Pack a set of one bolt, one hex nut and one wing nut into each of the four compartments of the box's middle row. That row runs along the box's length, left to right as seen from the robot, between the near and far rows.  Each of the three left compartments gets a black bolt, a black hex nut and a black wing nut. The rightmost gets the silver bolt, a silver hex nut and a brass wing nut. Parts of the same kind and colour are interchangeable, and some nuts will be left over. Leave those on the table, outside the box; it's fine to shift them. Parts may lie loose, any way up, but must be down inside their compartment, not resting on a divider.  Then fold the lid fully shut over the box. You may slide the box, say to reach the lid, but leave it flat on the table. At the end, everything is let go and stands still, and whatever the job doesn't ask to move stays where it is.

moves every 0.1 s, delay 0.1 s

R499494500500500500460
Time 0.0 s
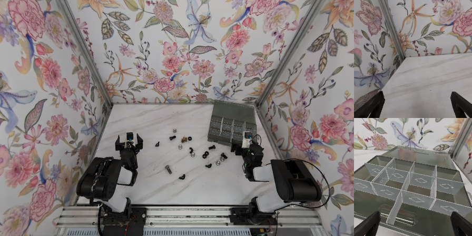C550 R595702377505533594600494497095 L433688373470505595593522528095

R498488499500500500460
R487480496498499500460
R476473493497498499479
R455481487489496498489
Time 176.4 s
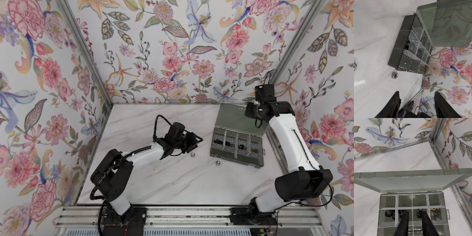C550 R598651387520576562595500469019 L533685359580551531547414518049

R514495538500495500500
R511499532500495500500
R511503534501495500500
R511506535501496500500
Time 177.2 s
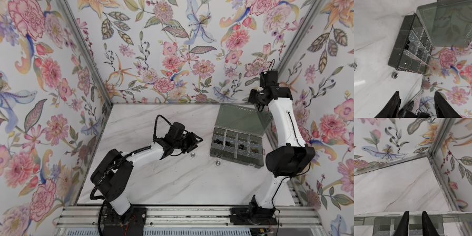C550 R607650408522573564595499469019 L533685359580551531547414518049

R508528531496496503500
R505532521493496504500
R502528510493496504500
R500526505492496504500
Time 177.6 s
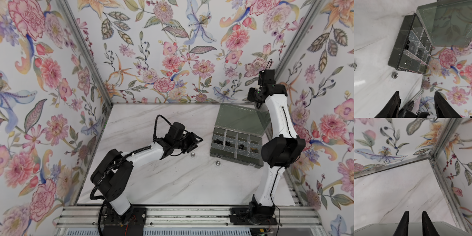C550 R610657417521576562595499470019 L533685359580551531547414518050

R499523503493497504500
R500523503493497503500
R501523502493497503500
R501522502494497503500
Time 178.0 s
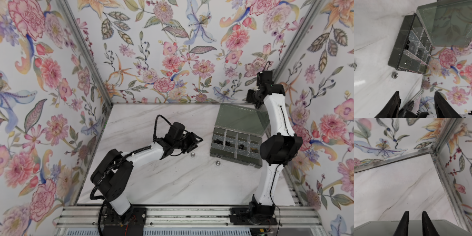C550 R610661417519579558596498471019 L533685359580551531547414518050

R501520503495497503500
R501519503495498503500
R500518503496498503500
R500519504495498504500
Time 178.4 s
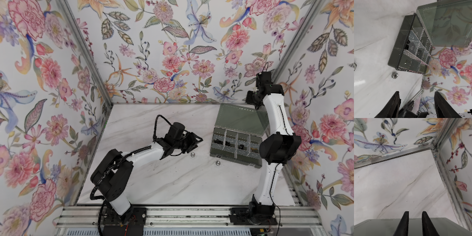C550 R610664417519582555596498471019 L533685359580551531547414518050

R500519503495498504500
R501518503495498504500
R501516502496498503500
R501512502497498503500
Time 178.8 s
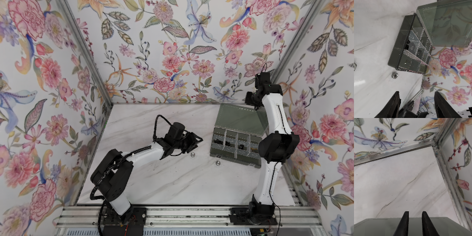C550 R610667417518583552596498471019 L533685359580551531547414518050

R501510503499498503500
R501510503499498503500
R501510503499498503500
R501510503499498502500
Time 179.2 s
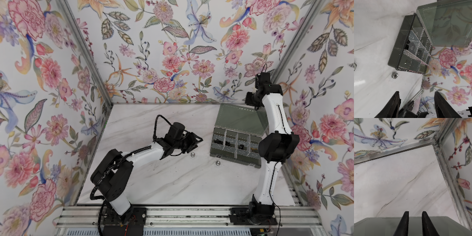C550 R610667417517584552596499471019 L533685359580551531547414518050

R500509503
R499507503
R499504503
R500501502
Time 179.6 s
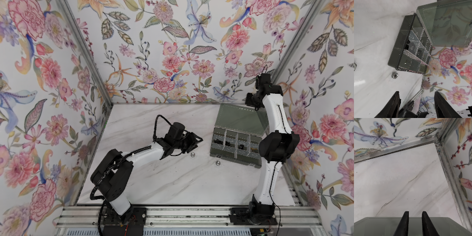C550 R610669417515585551596500472019 L533685359580551531547414518050

hold
hold
hold
hold
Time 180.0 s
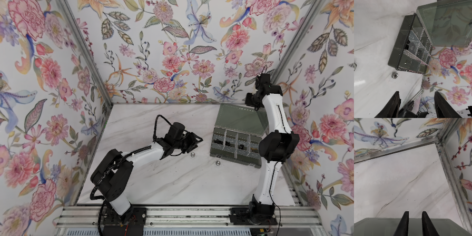C550 R610670418514585551596500473019 L533685359580551531547414518050

R499498496
R498496492
R495492482498500500500
R492482474499500501500
R489480460496500501500
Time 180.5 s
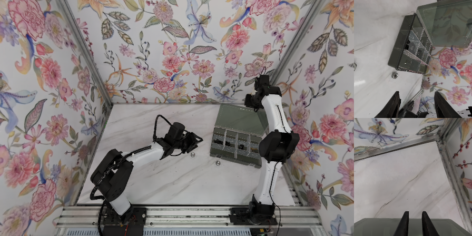C550 R610672417514585550596500473019 L533685359580551531547414518050

R487480453494501502500
R485483447494501502500
R482488445493501502500
R482492450494500502500
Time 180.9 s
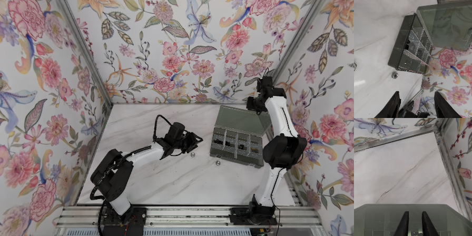C550 R608669406513588546596500473019 L533685359580551531547414518050

R483494453496500502500
R484497452
R485497455
R485498458
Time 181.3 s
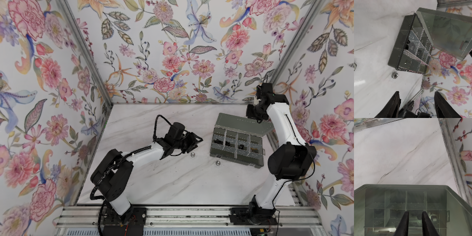C550 R604671391511591540597499474019 L533685359580551531547414518050

R485499461503502500500
R487501464503502500500
R488503465504502499500
R490507467505502499500
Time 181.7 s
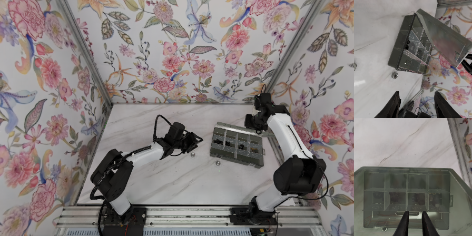C550 R599675378510591539597500475019 L533685359580551531547414518050

R491508469504502499500
R491511472505503499500
R492514474507503498500
R493515476507503498500
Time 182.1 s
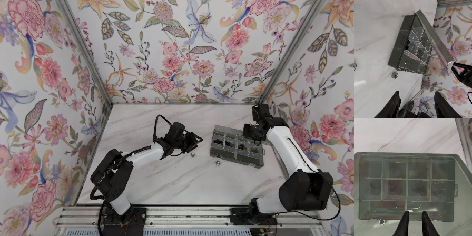C550 R596681368510591540597500475019 L533685359580551531547414518050

R494517478508503498500
R495518483509503498500
R496518485509503498500
R496520488509503498500
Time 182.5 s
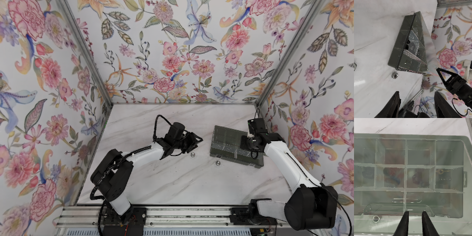C550 R594691358511590542597500475019 L533685359580551531547414518050

R497518493509503498500
R498512497509503498500
R500509500508503499500
R500506503508503499500
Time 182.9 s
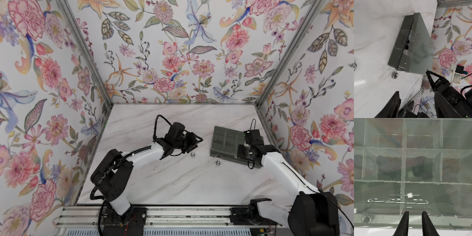C550 R592701354512589544597499475019 L533685359580551531547414518050

R500506502507503499500
R500502502506502499500
R500499503506502499500
R501498503505502499500
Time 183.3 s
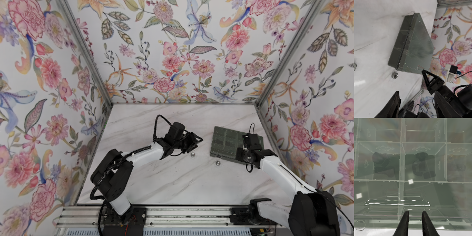C550 R592706353512588546597500475019 L533685359580551531547414518050

R500500502505502499500
R501500501504502499500
R501501501503502499500
R501501502503502499500
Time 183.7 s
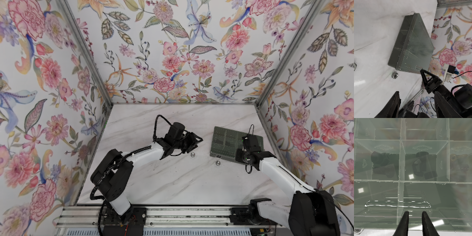C550 R592707353512587548597500475019 L533685359580551531547414518050

R501502501503502499500
R501502499502502499500
R501502497
R501502496
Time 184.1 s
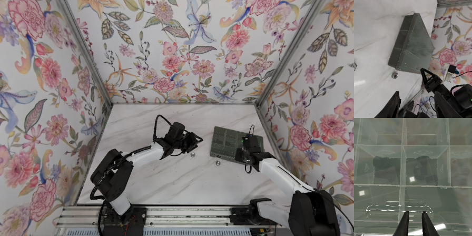C550 R592707355512585551597501474019 L533685359580551531547414518050

R501502495
R501502495
R501502495
R501502495
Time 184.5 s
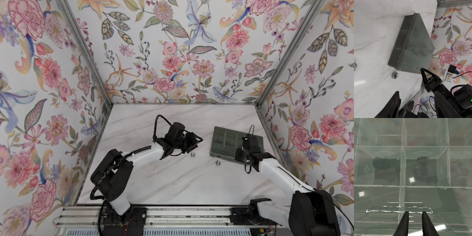C550 R592707355513585551596501474019 L533685359580551531547414518050

R501502495
R501502495
R501502496
R500502496
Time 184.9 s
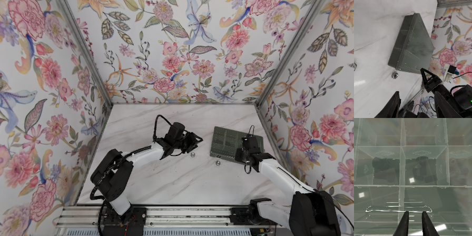C550 R592707355514585552596501473019 L533685359580551531547414518050

R500502496
R500501497
R500501498
hold
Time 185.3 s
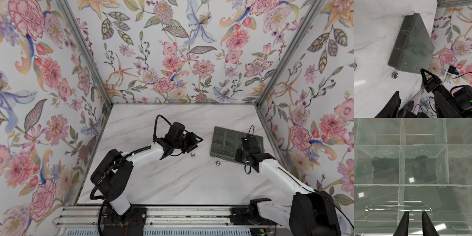C550 R592707354514585551596501473019 L533685359580551531547414518050

hold
R500495498
R499489497
R499471495499500500540
R498454496500500500540
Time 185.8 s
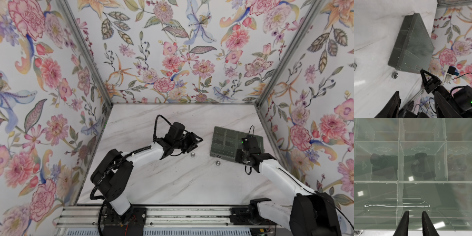C550 R592707352514586548596499473028 L533685359580551531547414518050

R497438500504501501522
R497431502506501501500
R498445500505501501500
R499460499503501500500
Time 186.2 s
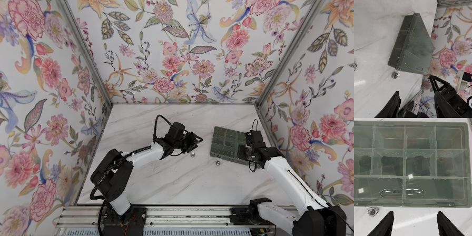C550 R591692350514587548596499474059 L533685359580551531547414518050

R500477501503501500500
R500483505504501500500
R500484510506501501500
R499482513508501501500
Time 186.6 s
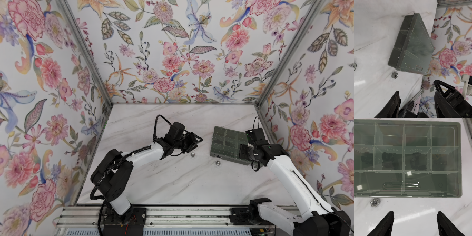C550 R591689346514589543596497474059 L533685359580551531547414518050

R499481515509501501500
R499481516510501501500
R499483515509501501500
R499488511507501501500
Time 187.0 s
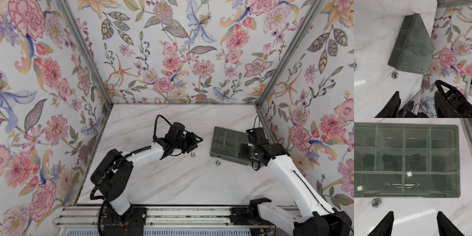C550 R591687348515588545596498473059 L533685359580551531547414518050

R499492508505500501500
R499496505503500501500
R500498502
hold
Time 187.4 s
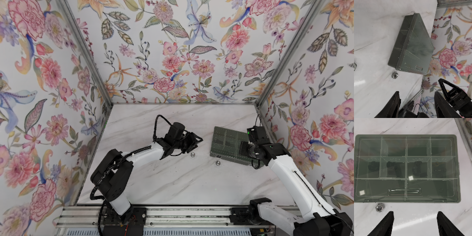C550 R591684350514586549596500473059 L533685359580551531547414518050

hold
hold
hold
hold
